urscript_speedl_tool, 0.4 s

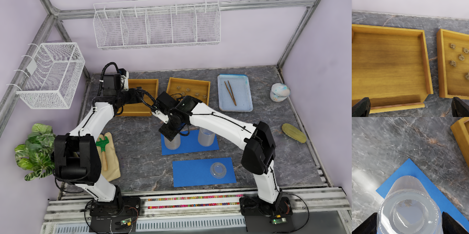R -37 753 412, -23 95 23, 62 -4 79, 71. L -215 723 587, 20 66 72, 98 -20 -8, 90. Camera 888, -2 85 53, 100 2 0

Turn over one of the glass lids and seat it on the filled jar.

speedl(in_tool([-0.009, 0.000, 0.020, -0.01, 0.01, 0.01]), a=5) # right
rq_move(87) # right
speedl(in_tool([0.000, 0.000, 0.000, 0.00, 0.00, 0.00]), a=5) # left
rq_move(1) # left
